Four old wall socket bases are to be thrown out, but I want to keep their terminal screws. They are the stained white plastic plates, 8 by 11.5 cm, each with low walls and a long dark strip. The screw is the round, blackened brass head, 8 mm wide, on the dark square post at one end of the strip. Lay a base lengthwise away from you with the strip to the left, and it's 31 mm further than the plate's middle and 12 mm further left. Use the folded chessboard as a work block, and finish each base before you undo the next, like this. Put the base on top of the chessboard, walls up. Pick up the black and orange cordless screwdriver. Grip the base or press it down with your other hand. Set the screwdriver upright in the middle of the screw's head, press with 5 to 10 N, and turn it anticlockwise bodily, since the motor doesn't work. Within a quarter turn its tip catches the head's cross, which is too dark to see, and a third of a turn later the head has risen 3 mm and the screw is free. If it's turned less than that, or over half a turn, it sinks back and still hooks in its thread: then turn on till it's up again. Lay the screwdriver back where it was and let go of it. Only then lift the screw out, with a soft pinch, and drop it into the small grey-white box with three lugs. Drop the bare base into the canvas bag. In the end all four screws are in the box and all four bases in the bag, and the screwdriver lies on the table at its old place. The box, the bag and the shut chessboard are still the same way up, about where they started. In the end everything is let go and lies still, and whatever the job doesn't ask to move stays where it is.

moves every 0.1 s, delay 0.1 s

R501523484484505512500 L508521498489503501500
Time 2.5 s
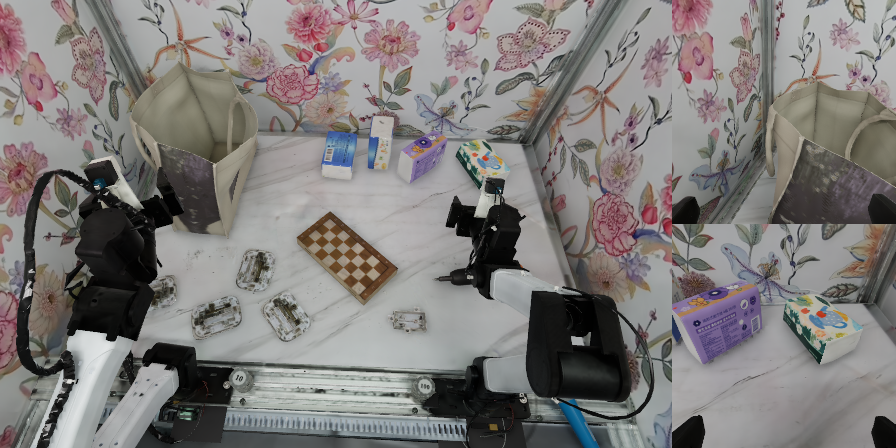C556 R582680390513530594599498487096 L410627362467501594594496533095

R502547468468510523500 L516542496477506502500
R506543458462518532500 L533558495467513505500
R509528456462524536500 L543564494462518507500
R510517455464530537500 L549568495458521508473
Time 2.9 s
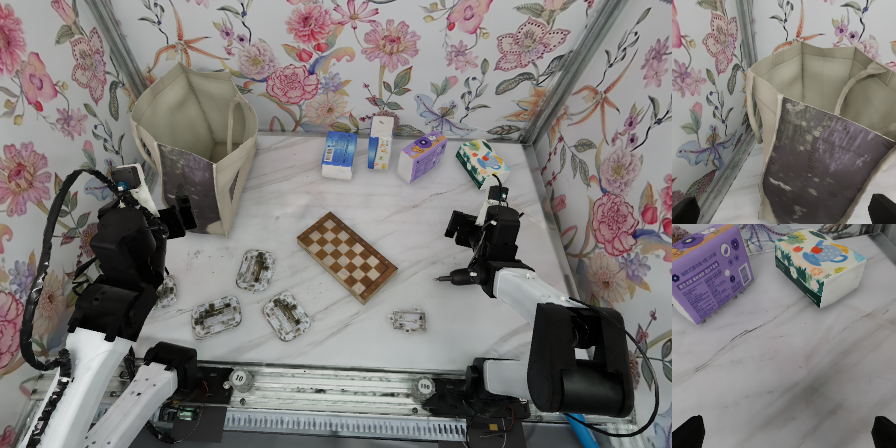C556 R584690381513558580595516473096 L420642362480524595598508519095

R509516453463534536500 L549573496455520508473
R508520450461538534460 L547579497451518506486
R507522449460540532460 L545582497449516504500
R507524449459543529479 L539581497446511499500
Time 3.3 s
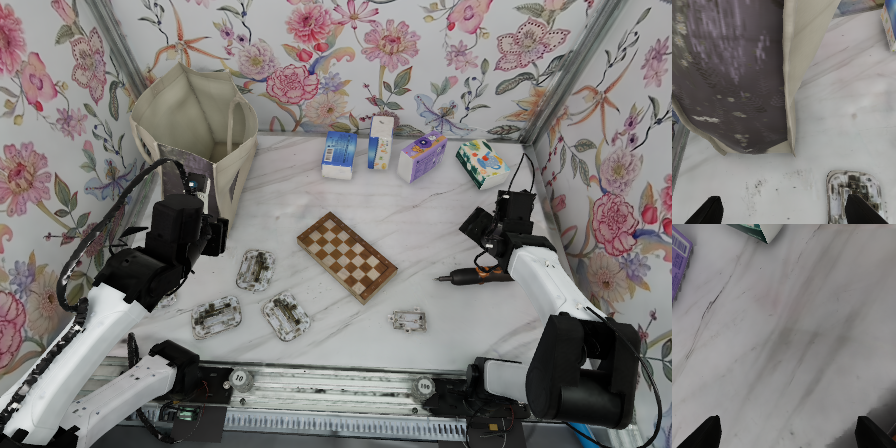C556 R587691372511583555571532437056 L436667363493567574597522490069

R507523449459544526500 L537579497444506494500
R507519454462543521500 L531572503447499491500
R508515460465542517500 L524565509451492489500
R506512468472534513500 L515548509462490491500
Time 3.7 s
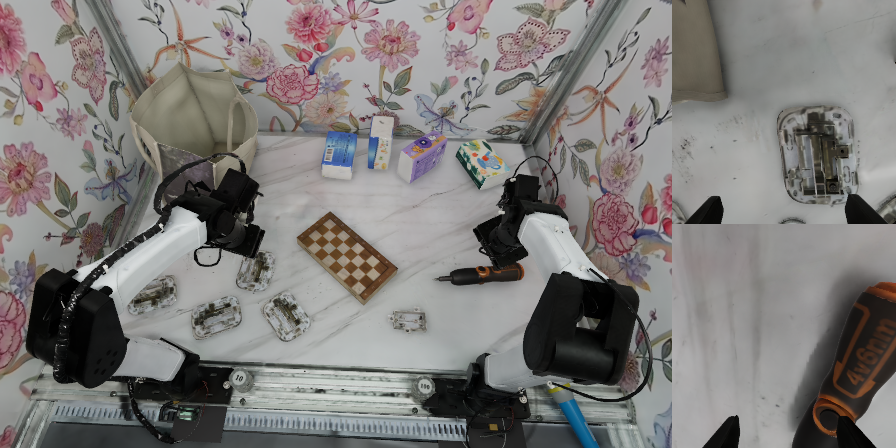C556 R590697364506597524537521409056 L446692365495595531596513476069

R505508475477527509500 L511534506472491492500
R502503481485517506500 L507513496484494495500
R499499486490510503500 L503501493491496496500
R498498488493505502500 L500497491494497498500
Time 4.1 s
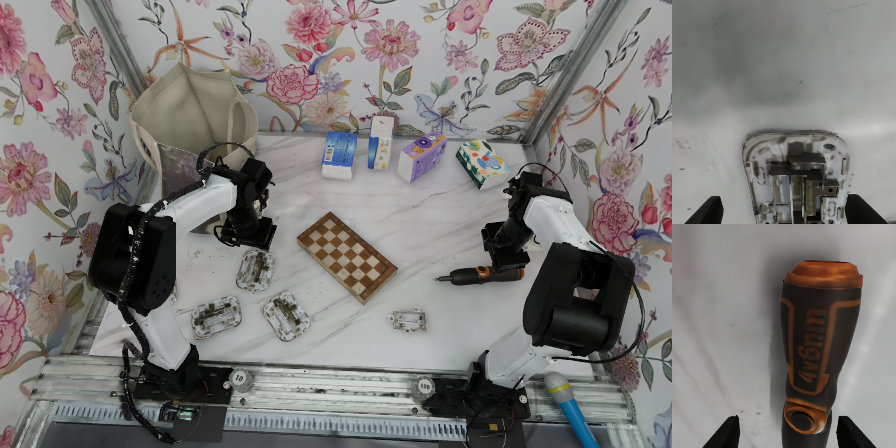C556 R592701359500600505511505401056 L450704369499600505598502481069

R499498491495503501500 L499497492495498499500
R499497493495502501500 L498496493496498500500
R499497493496502501500 L498496494496498500500
R499498494496501501500 L498497495497498500500
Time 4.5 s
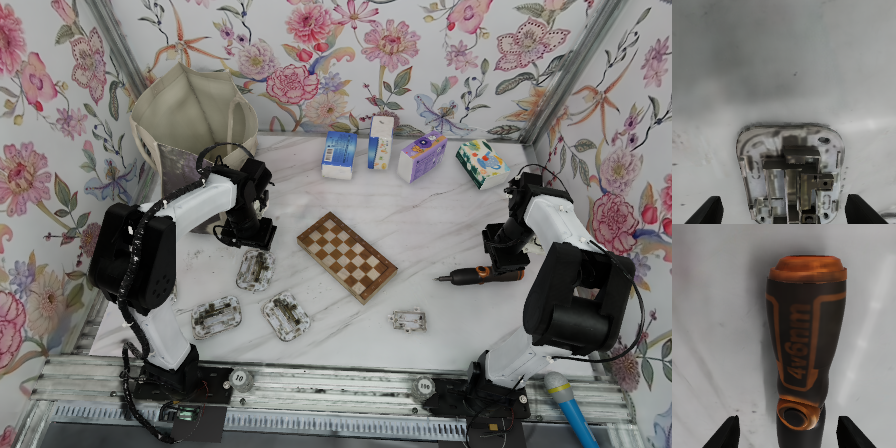C556 R592700358499600503509504400056 L450704368500600503598501481069

R499500494497501501500 L498499496
R500500496 L499500497
hold
hold
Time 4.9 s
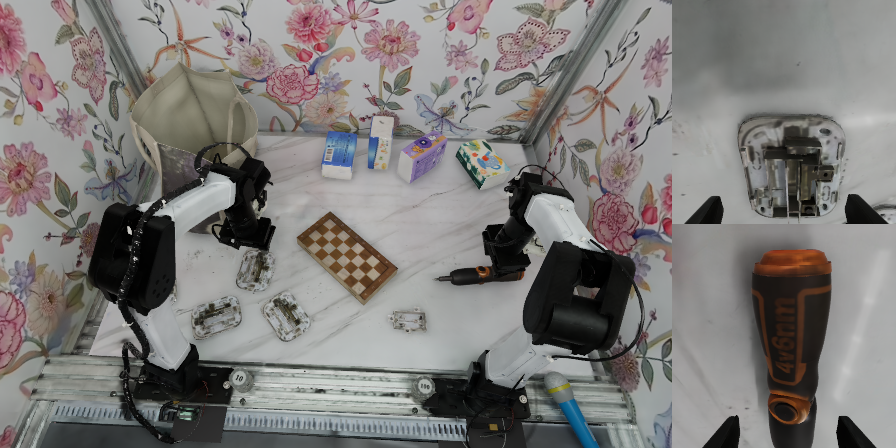C556 R591700357498600501508501400056 L449703367499600501598501483069

hold
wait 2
L504510502502498500500
L507519503503496499500
L507526500502497500500
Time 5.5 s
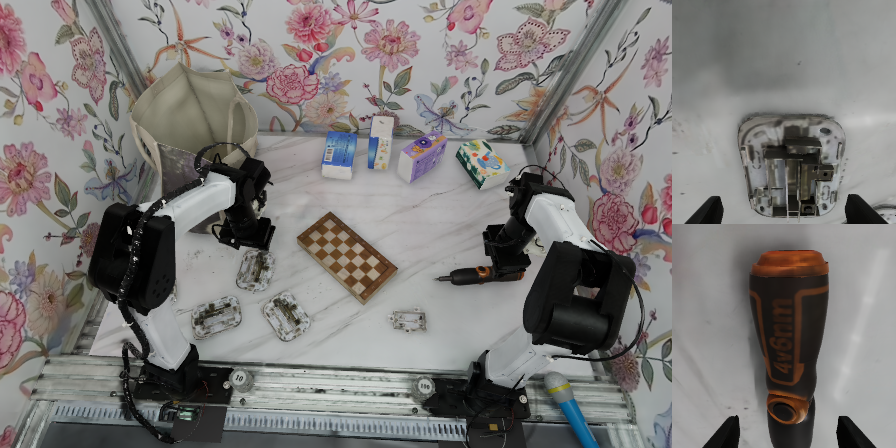C556 R592700356498600500508501400056 L450704368500600502599500485069

L505530496
L504525496
L504519498
L503515500
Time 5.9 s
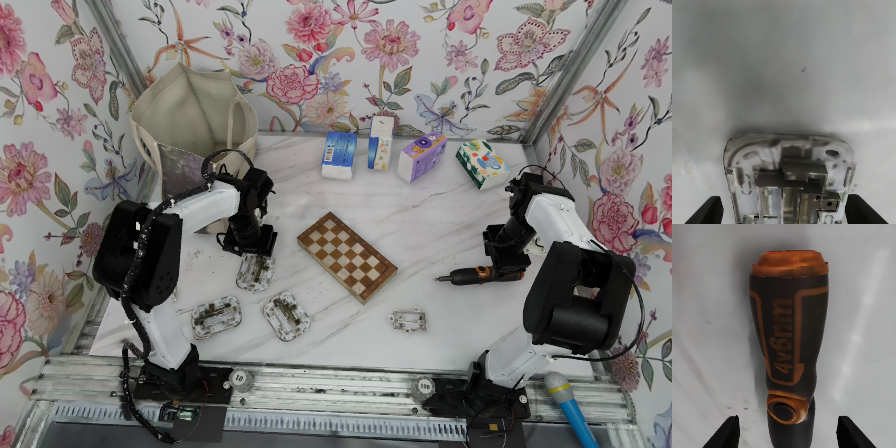C556 R592700356498600500508501400056 L450710366500600502599501487069

L503514500
L502515498499501501500
L502515497
L502514496
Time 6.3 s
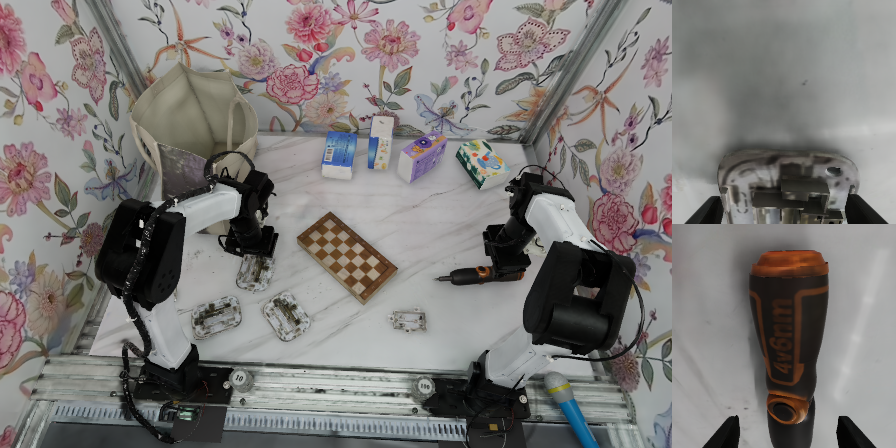C556 R592700356498600500508501400056 L450713367500600502599500488069

L502513495
L501512495
L501512494
L501511494
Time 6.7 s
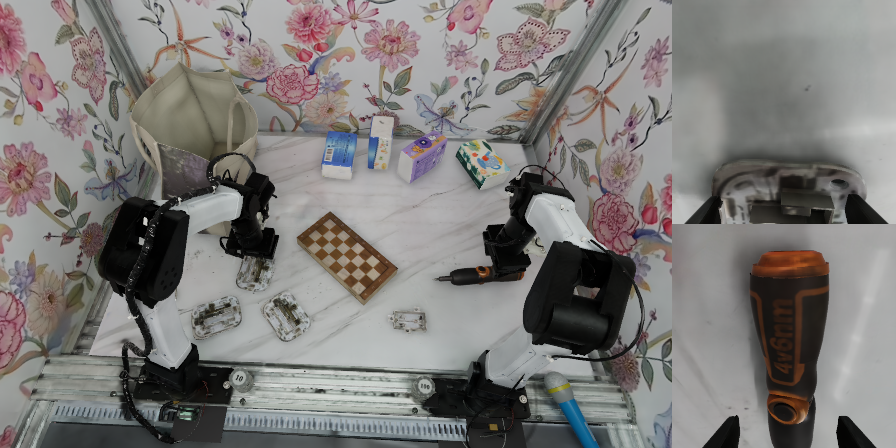C556 R592700356498600501508501400056 L450715367500600502599501488069

L501510494
L501509494499501501460
L501509494498501501460
L501509493498501501460
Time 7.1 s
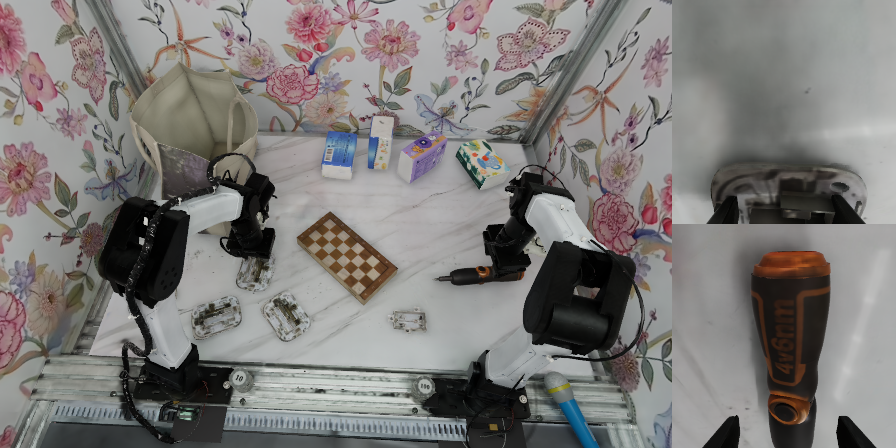C556 R592700357498600501508501400056 L450715368500600503599500488041

L501509493498501501460
L499508488496501502460
L497507483493501502460
L497494483493501502490
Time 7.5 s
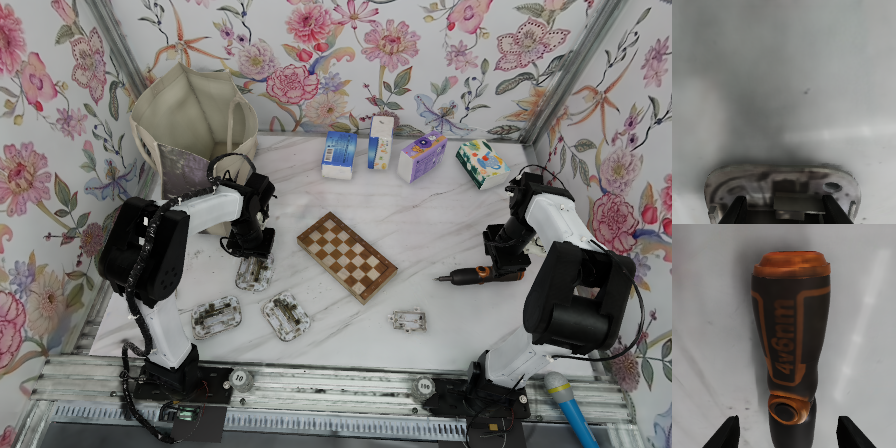C556 R592700357498600501508501400056 L450715368500600503599500488041

L497481483494501502490
L499469488496501502490
L502457498500501500490
L503460505504501499490
L502469504505501499490
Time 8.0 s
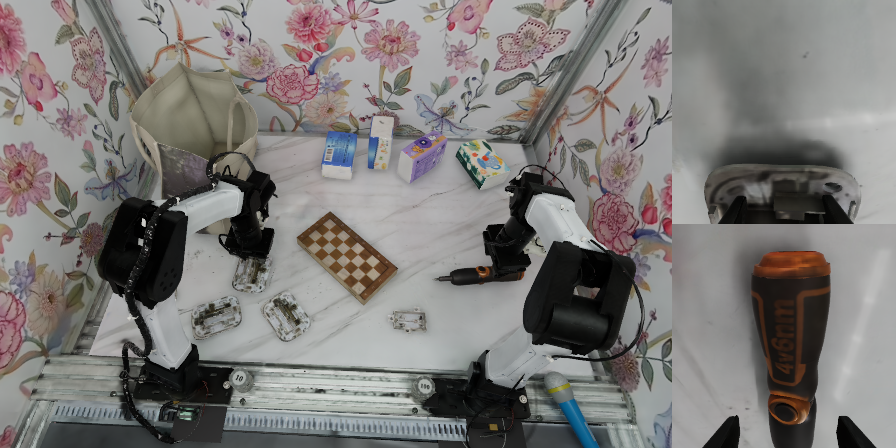C556 R592700357498600501508501400056 L451709366499600499599501487041

L500481498
L500487497
L500488499
L500488500
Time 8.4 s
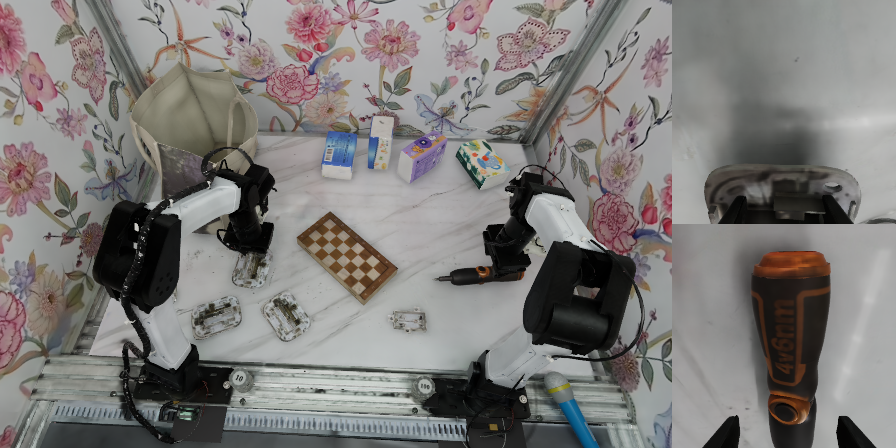C556 R592700357498600501508501400056 L451707365499600499599501487041

L500489501
L501491502
L500494503
L500498503
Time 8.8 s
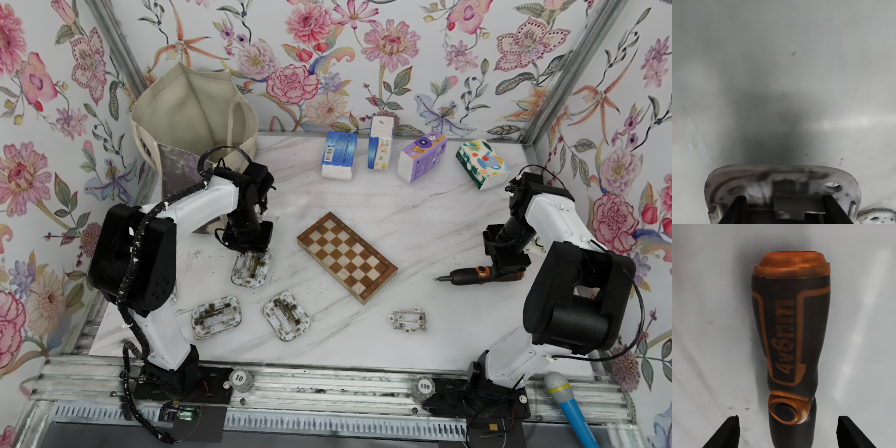C556 R592700357498600501508501400056 L451705365499600501599501487041

hold
hold
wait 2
L507497498499485501490
L514494496499469502490
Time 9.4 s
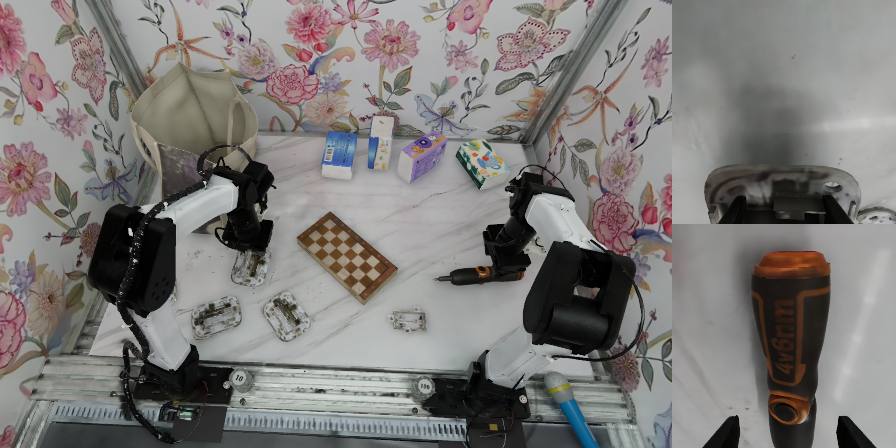C556 R592700357498600501508501400056 L451704366499600501599501489041

L532487497500457502490
L546485497501450501490
L557486498500444500490
L561491497498440500490
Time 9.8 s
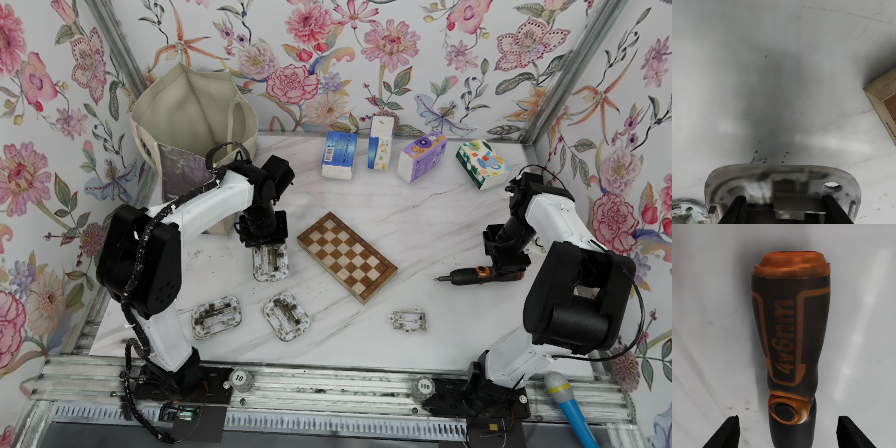C556 R592700357498600501508501400056 L466696366499600506597499526041

L562499499495437500490
L563505501493436500490
L565514510494444498490
L566520517495452496490
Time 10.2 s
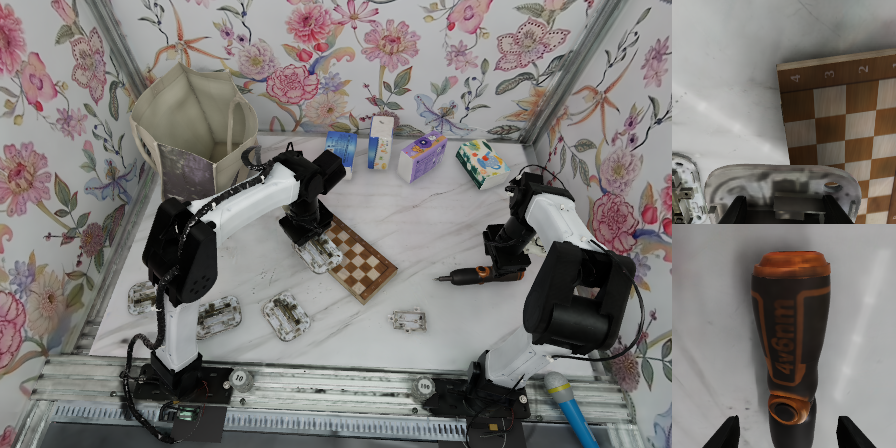C556 R592700357498600501508501400056 L487693368500600506574496567041

L543532509495466498490
L519542499493477501490
L500540491492486503490
L497535493493491503490
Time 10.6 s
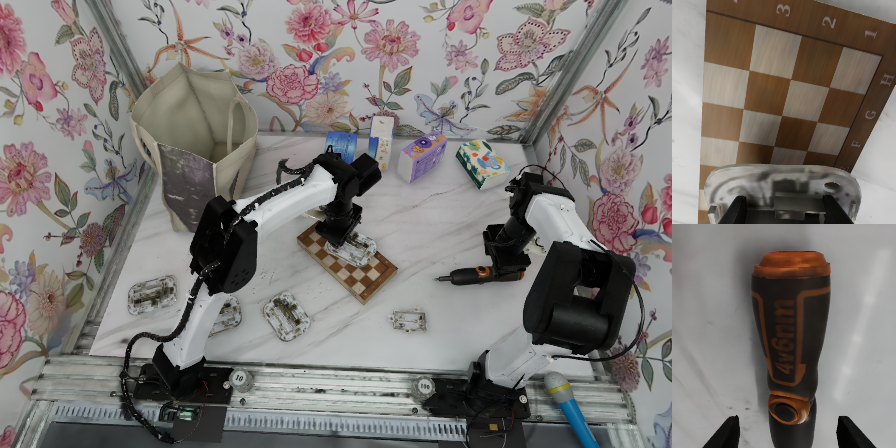C556 R592700357498600501508501400056 L502700370501600504550496587041

L498530496495495502490
L499527497496497501490
L497527495495497502490
L496526493494498503490
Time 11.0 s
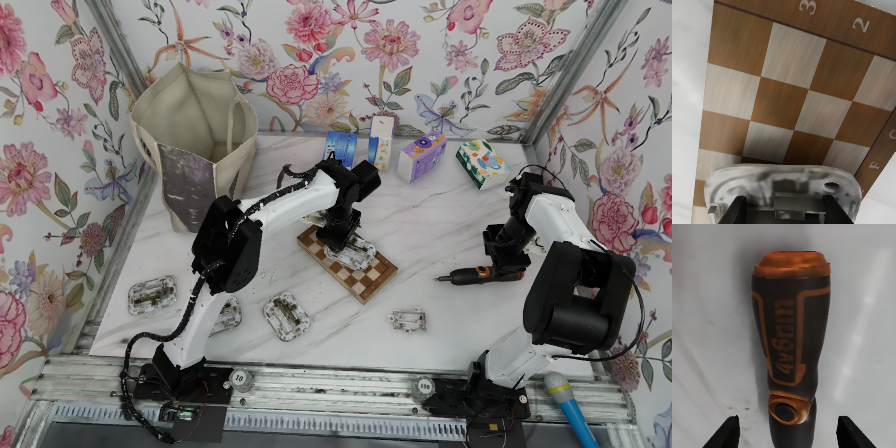C556 R592700357498600501508501400056 L502703370500600504548497588041

L497521494495498502528
L497517495495498502528
L498516495495498502525
L498515495496498502500
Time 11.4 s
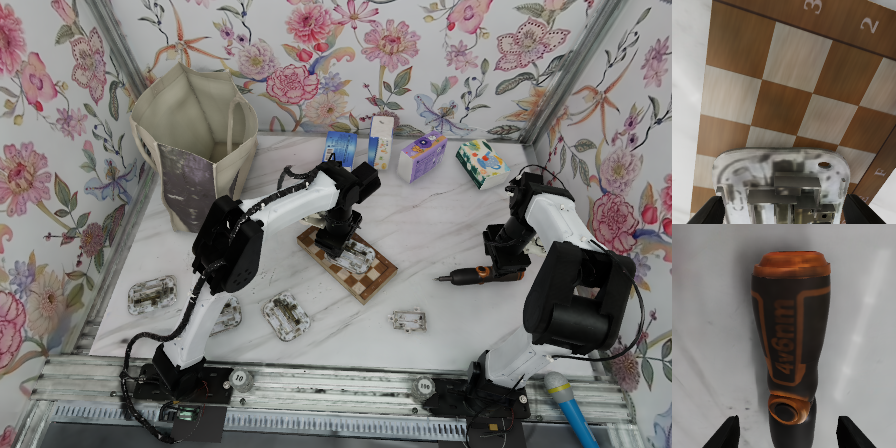C556 R592700357498600501508501400056 L501704370500600503547497588067

L498515495496498502500
L497515496496498502500
L497515496496498502500
L497515496496498502500
L497515496496499502500
L497513496496499501500
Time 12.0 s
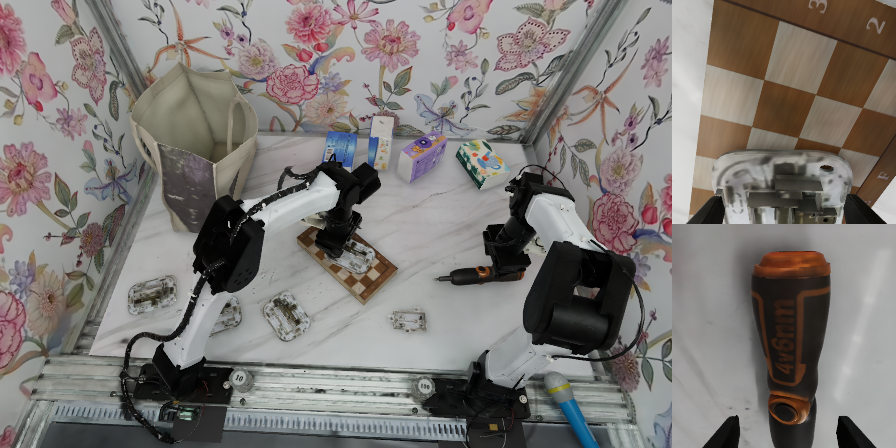C556 R592700357498600501508501400056 L501706370499600502546499589067

L498508497
L499503499
hold
hold
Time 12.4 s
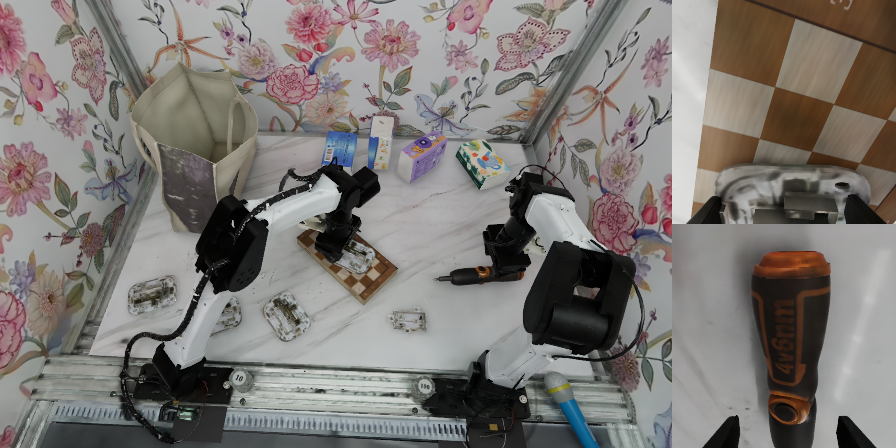C556 R592700357498600501508501400056 L501707369498600500546501589067

R504507502502498499500 L498489496498504500500
R508513505503496499500 L498476492496509500500
R508521504503496499500 L505460497499522494500
R505527501501497499500 L513447505504533486500
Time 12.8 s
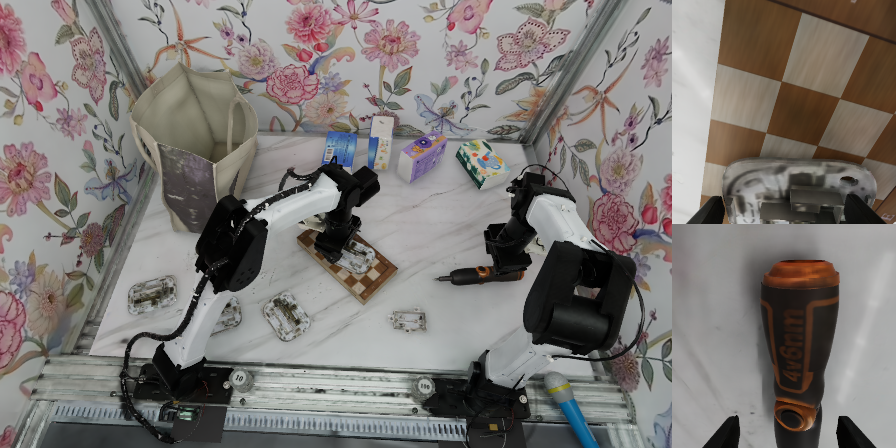C556 R593701358499600503508503400056 L501705368499600497549503587067

R501530499 L511452505508546481500
R500530499 L506457501510555478500
R499528497499498500500 L504459499515560476500
R499526494498498500500 L507461500519563474500
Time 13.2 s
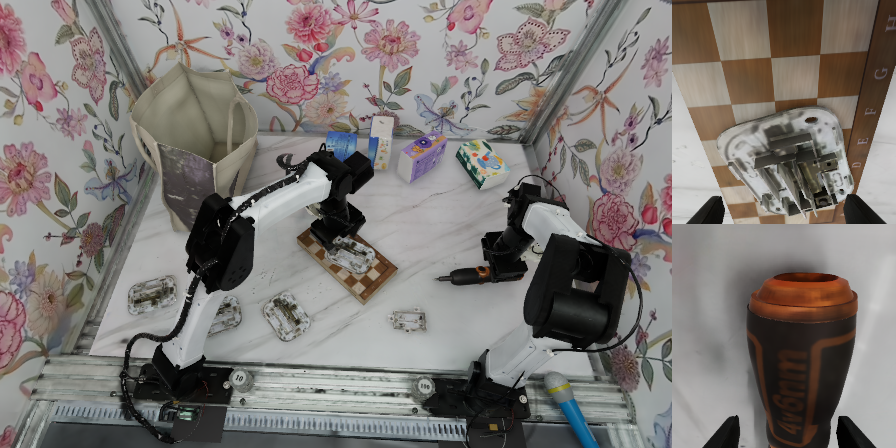C556 R594710357499600502509502400056 L502697368516599495581490557067

R499518495 L510466502523565473500
R499511496 L512468502526565472500
R499505497 L512470503529565472500
R499504497 L512470503531564471500
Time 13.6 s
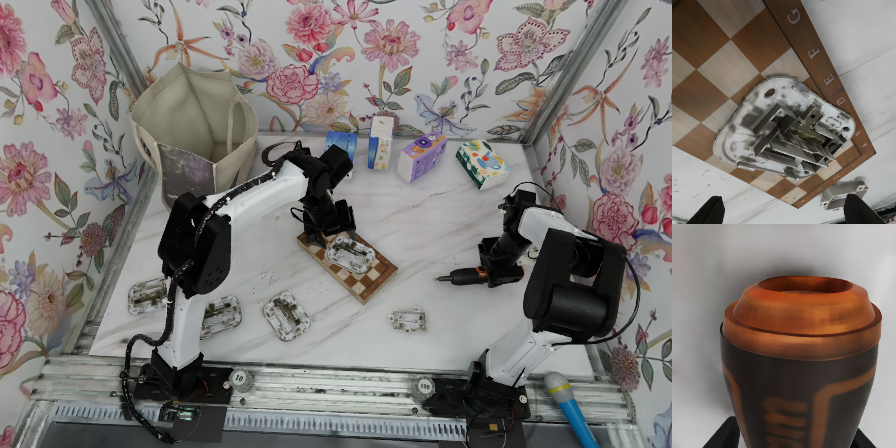C556 R594714357499600502510502400056 L502694367535593491594465503067

R499504496 L512470503534564470500
R499504495 L511472502536563469500
R499504495 L511474501537561467500
R499503496 L511475501539560466500
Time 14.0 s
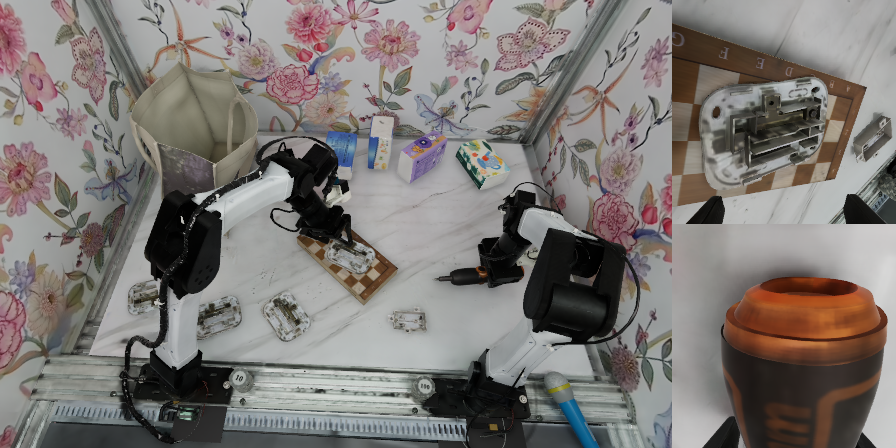C556 R593714356499600501510501401056 L503694366552584484567448447067

R500501499499500500460 L511476501540558463500
R500500500500500500460 L511480501541557462500
R499499495498500500461 L510487500541554460500
R498499490495500501461 L510495499540552458500
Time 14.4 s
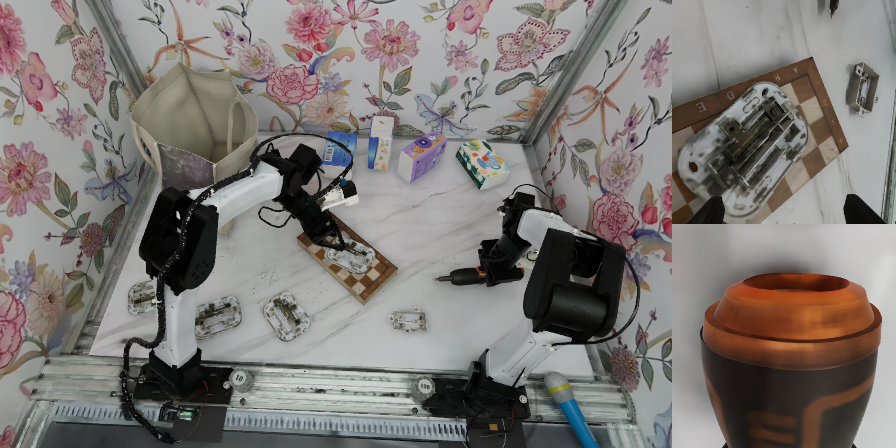C556 R593715356498600501511501401040 L504691366568570476512457411067

R498488491496500501461 L508505500536545459500
R499477491496500501490 L507509502533539459500
R499468496498500500490 L506507504526528465500
R501460505502500499490 L505503505520520471500
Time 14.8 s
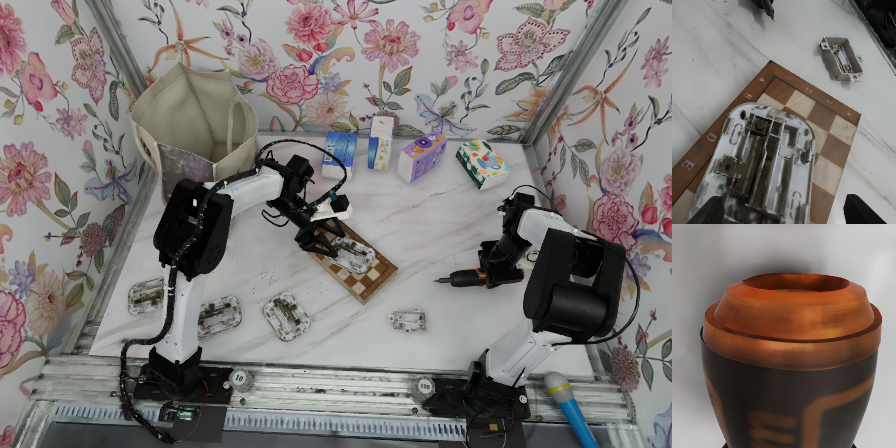C556 R593714354497600497511497401040 L504698366576554464471479407067

R503464510505500498490 L506491505515513479500
R503471508506501498490 L507483505511508484500
R502480503504501499490 L506481504508505489500
R501484501 L506482503505503491500
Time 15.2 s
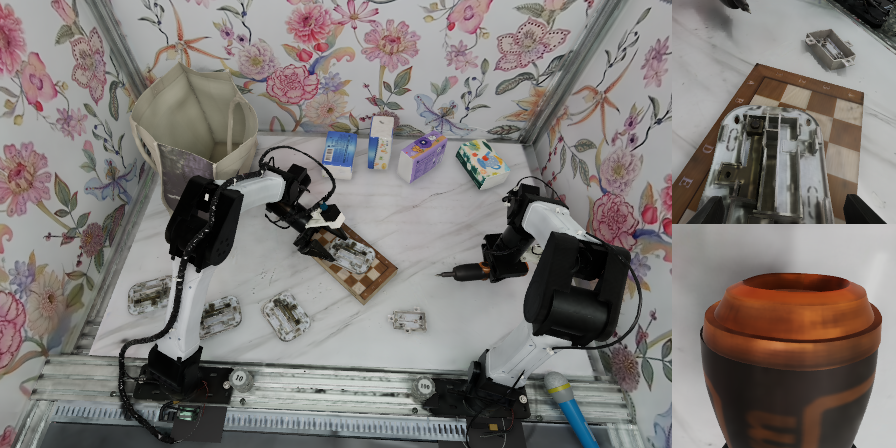C556 R593708355498600498511498401040 L504701366579545459456495410067

R501484502503500499490 L505484503504502493500
R501484503503500499490 L505485503503501494500
R501485504503500499490 L504487503502501495500
R502489505503501499490 L502491502501500497500
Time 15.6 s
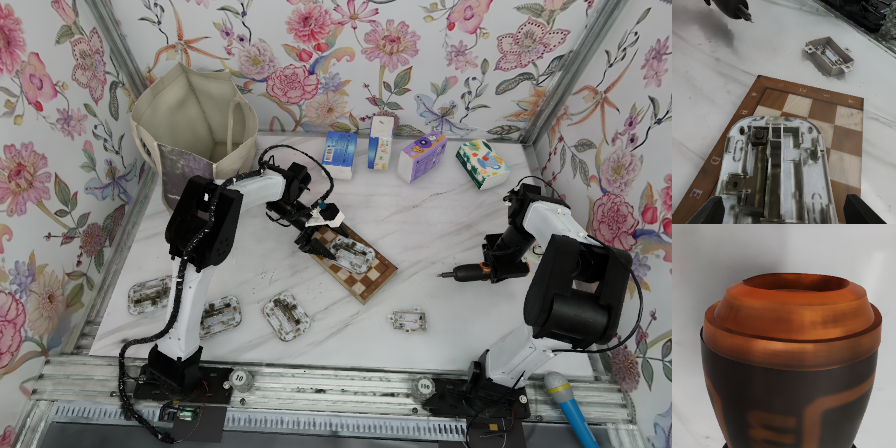C556 R593706355498600498511499401040 L505699367580543459455499411067

R501495503 L501494501
L500497500
hold
hold
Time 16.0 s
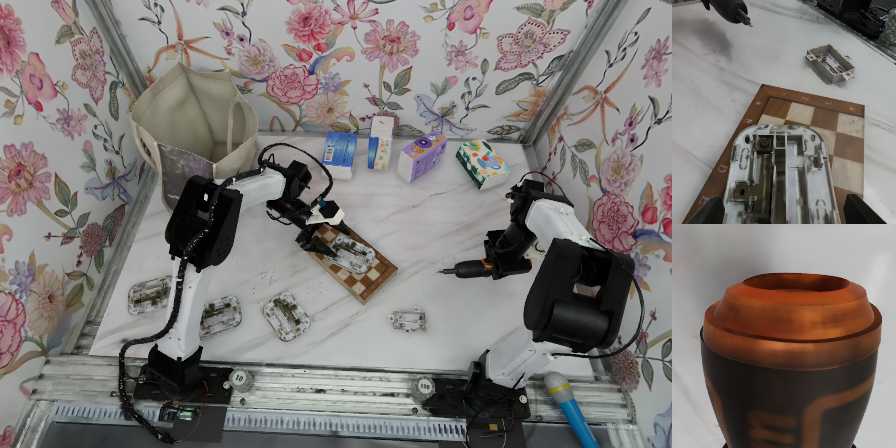C556 R593704356498600500511500401040 L506698367581541459455500411067

hold
R500494505503491492490 L500504501
R500486509506482484490 L501508502501500500500
R487470517514470475490 L501513503
R475458523520461470490 L501517504
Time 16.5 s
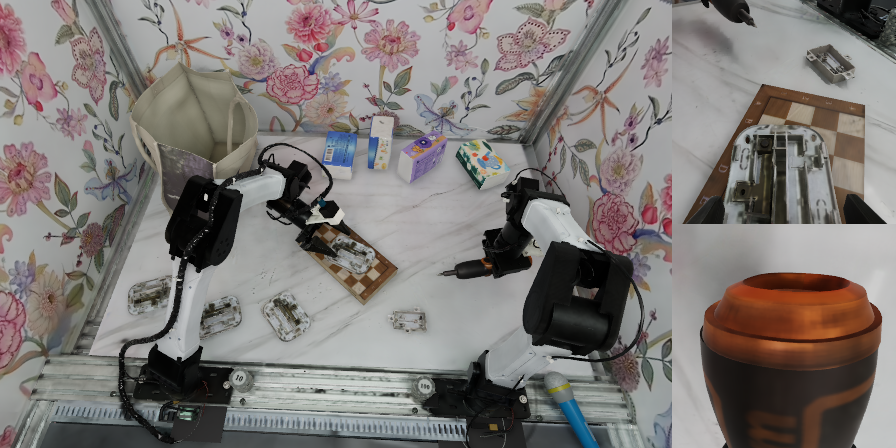C556 R592700358509599505524503403040 L506698368582541459455501411067

R464448527526457466490 L501521503
R462444530529458465490 L501525502
R458435536536462464490 L500522501
R454427542542466464490 L500518500
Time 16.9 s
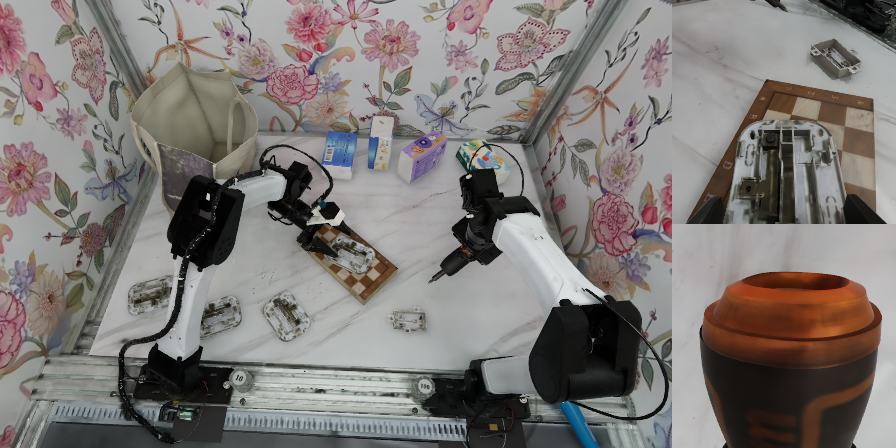C556 R577684363526590535564511424040 L506700368582541460455503411067

R446417540551472467490 L499514499
R441409538558477471490 L499513499
R440419522559484474490 L499513498
R441428508558491478490 L499513498
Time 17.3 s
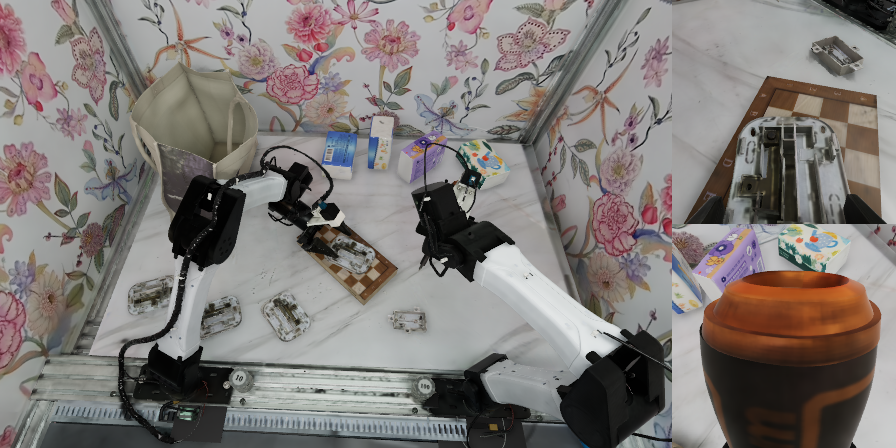C556 R556665371527557578592509462040 L506701369582541460455503411067

R433455496551496486490 L499512498
R422475487546498493490 L500508499
R419495489536499496490 L500503500
R417514490528499497490
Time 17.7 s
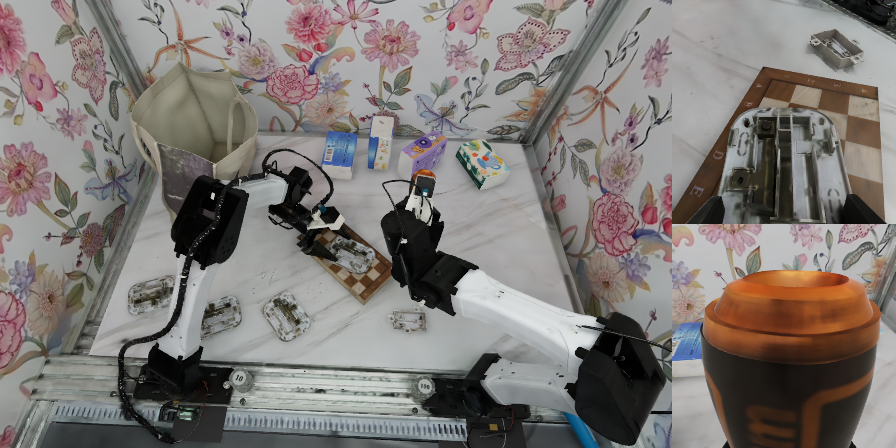C556 R537657373522520595597499477040 L506704368582541459455501411067

R429519491521500499490
R444519494516501502490
R467509495513502505490 L500500500499501501463
R490492498511504509490 L500500500499501501463
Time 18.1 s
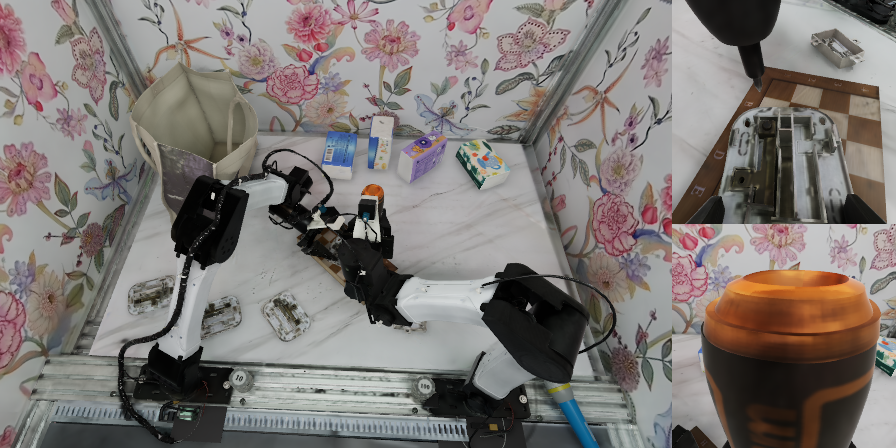C556 R516670372518509598598487483040 L506704368582541459455501411051

R503477500511505514490 L500500500499501501480
R505477501510504514490 L500500500500500500489
R503483501507502511490 L500500500500500500489
R502486501506501509490 L500500500500500500489
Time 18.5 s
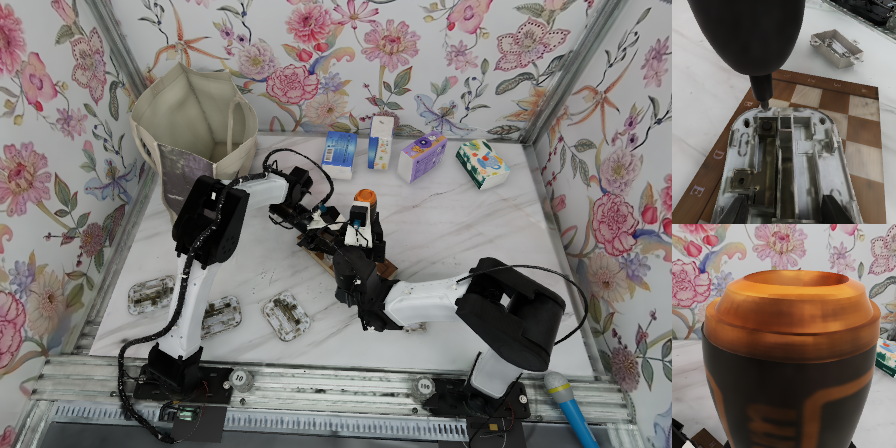C556 R517667372521504598598492479040 L506704368581541459455501411042

R501489501505501508490
R500491501504500507490
R500493501503500506490
R499496501502500504490
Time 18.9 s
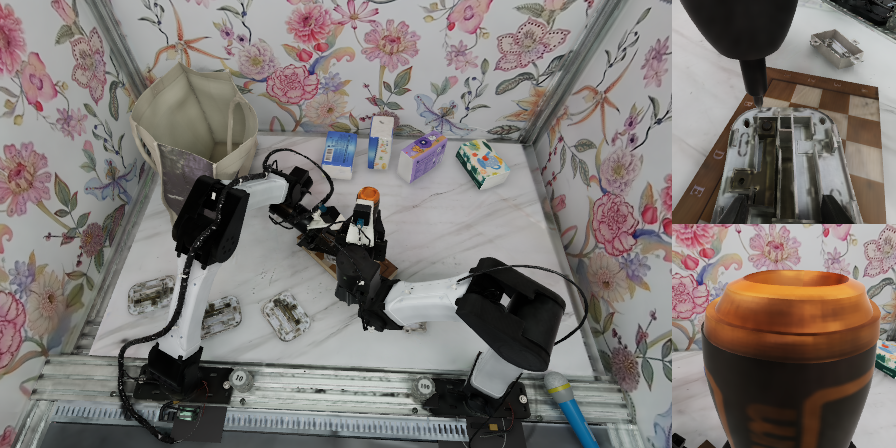C556 R517664372522502598598497478040 L506704368581541459455501411042

R499498501502499503490
hold
hold
R498503500
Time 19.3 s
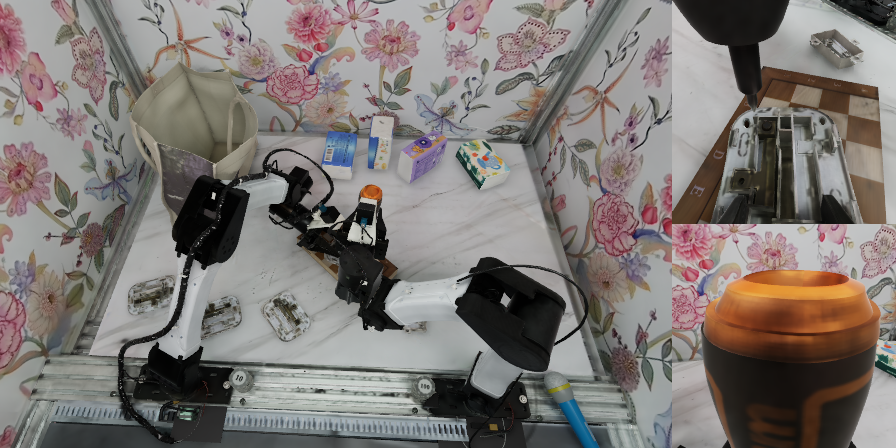C556 R518662372522501597597502478040 L506704368581541459455501411042

R498505500
R499505500
R499504500
R499502499
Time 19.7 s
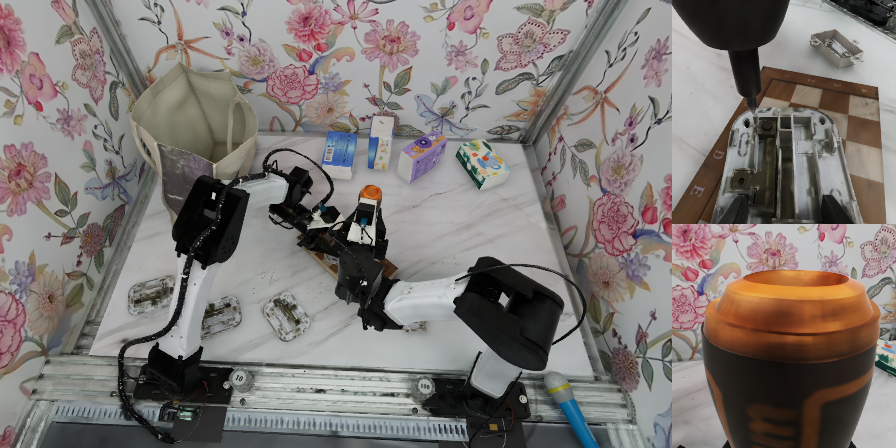C556 R518663372522501597597501478040 L506704368581541459455501411042

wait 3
R500505498500500500490
R501508496500500501490
R501513495500500500490
R502515494499501499490
R501510495
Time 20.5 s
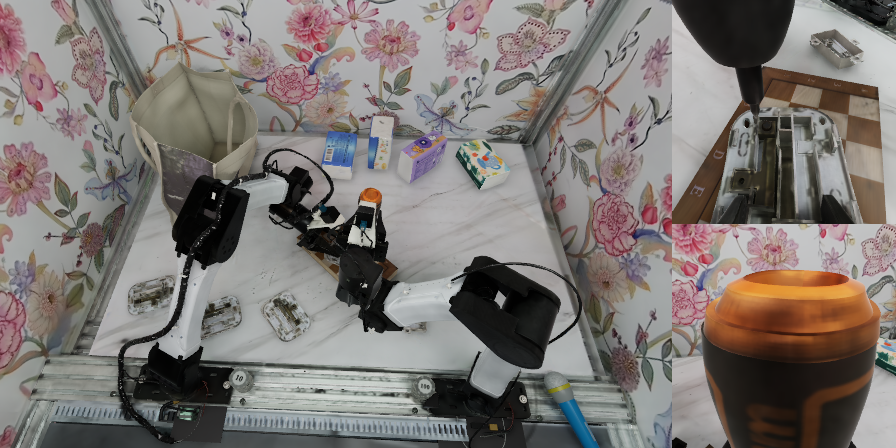C556 R518666372522501598598500478040 L506704368581541459455501411042

R501504496
R501500497
R502500498
R502500498
R502500498
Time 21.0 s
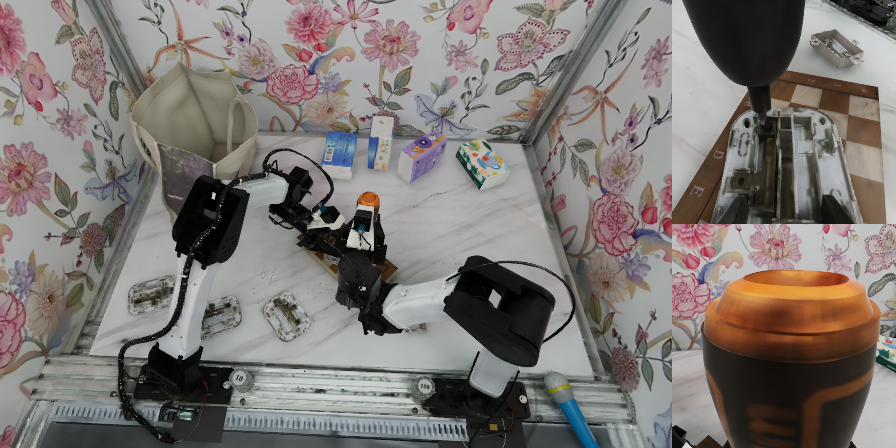C556 R517668371521502598598498479040 L506704368581541459455501411042

R502500498
R501500498
hold
hold
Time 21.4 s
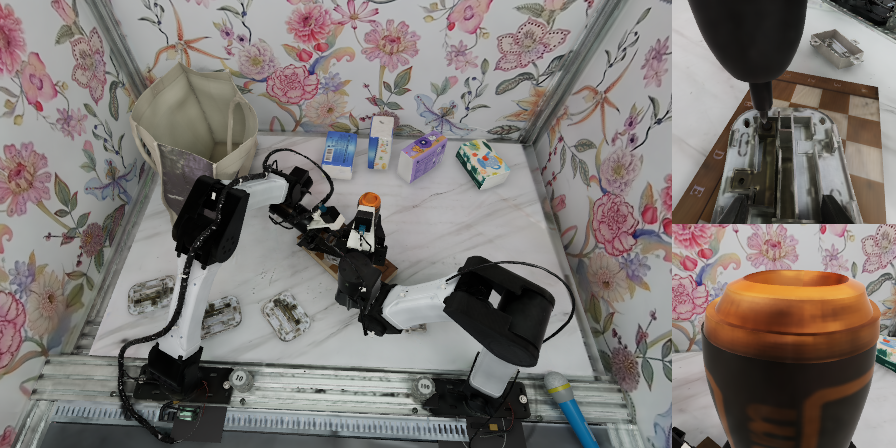C556 R518668371522501597597499478040 L506704368581541459455501411042

hold
hold
R499505501499499499490
R498510501499500498490
R497514501498500496490
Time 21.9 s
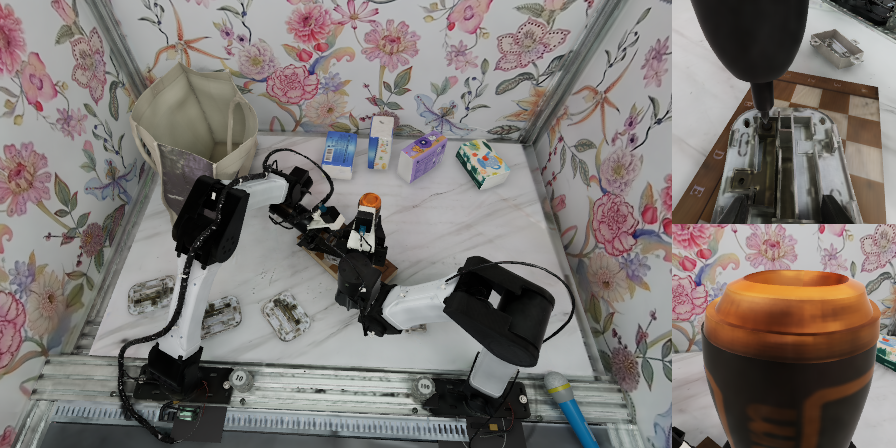C556 R518668371523502597597499477040 L506704368581541459455501411042

R497516501497500494490
R494515501496496493490
R490519502495493491490
R488517502495483492490
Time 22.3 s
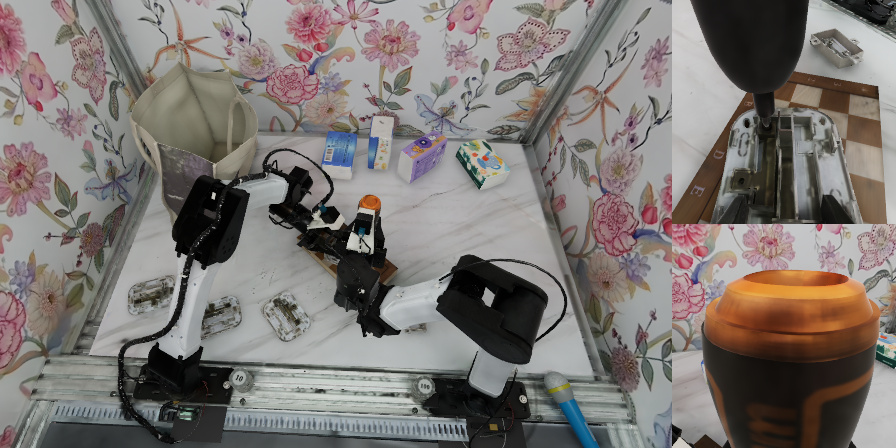C556 R518669370524501597597500476040 L506704368581541459454501411042

R486516501495474492490
R483519498494462493490
R480521494493455493490
R479523491492451494490
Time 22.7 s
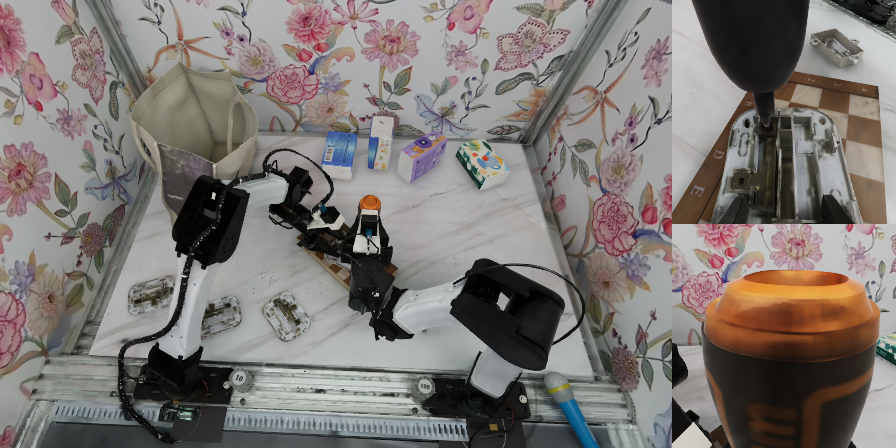C556 R517669370499501600600500501040 L506704368581541459454501411042

R478524487491449494490
R478524484491448494490
R478523480492447494490
R478522479492447495490
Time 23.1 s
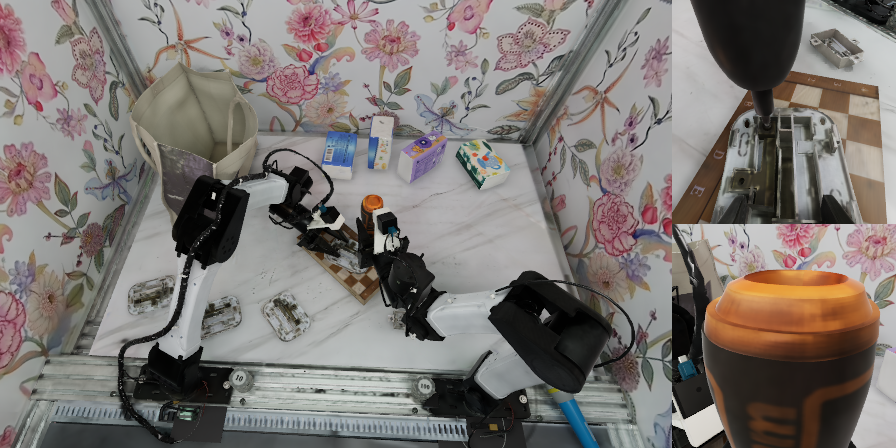C556 R515669370458501591591501542040 L506704368581541459454501411042

R479521479492447496490
R482519478493448496490
R486516477493449497490
R489513478494450498490
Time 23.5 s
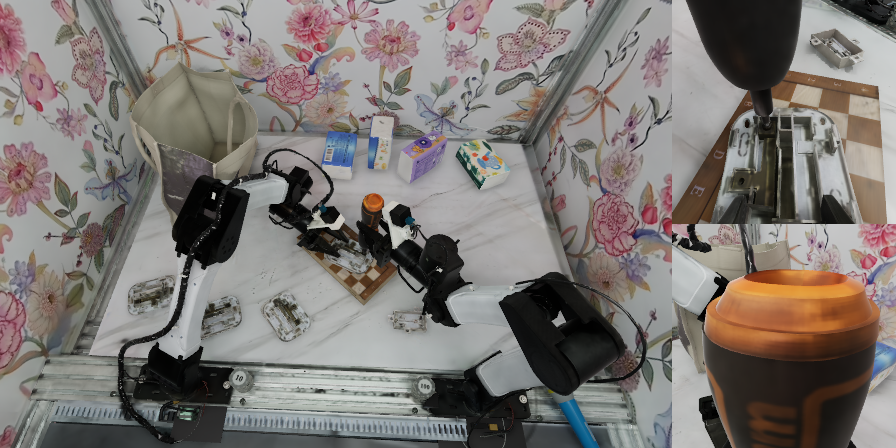C556 R514669369424501565565501576040 L506704368581541459454501411042

R492511479495451498490
R495509485495455498490
R498507490496458499490
R499507495496467499490
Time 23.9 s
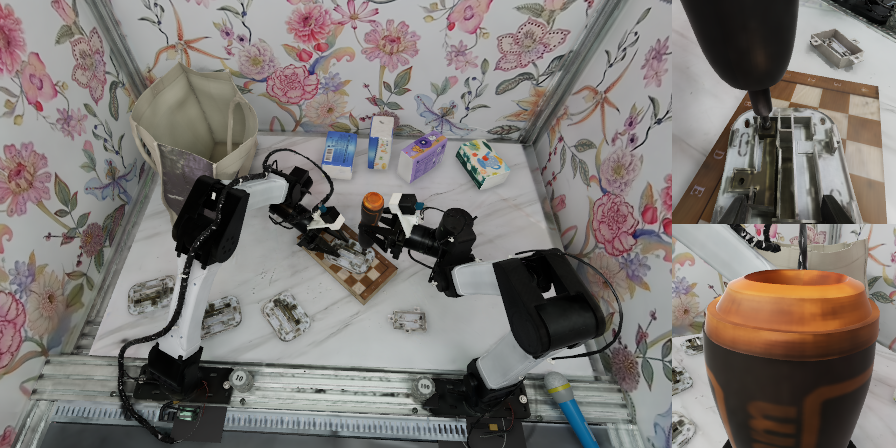C556 R513669367406501534534501594040 L506704368581541459455501411042

R500506500497476499490
R499496496502486499490
R498487493505492500490
R499490495504496500490
